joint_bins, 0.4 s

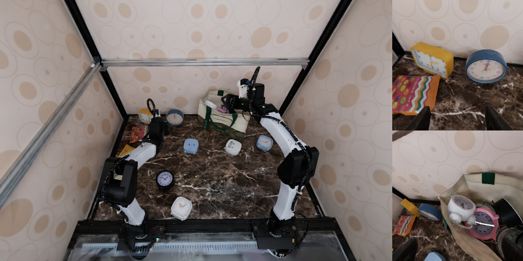R joints 15 111 110 -24 -13 18, 551 -128 321, 79 43 -43, 29 -88 -37, 93. L joints -11 97 60 12 -18 -8, 494 260 190, 90 13 -41, 15 -99 0, 59. Camera -123 68 882, 64 -2 -77, -1 -100 1

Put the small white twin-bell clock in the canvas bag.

128 128 129 127 127 128 255 128 128 128 128 128 128 162
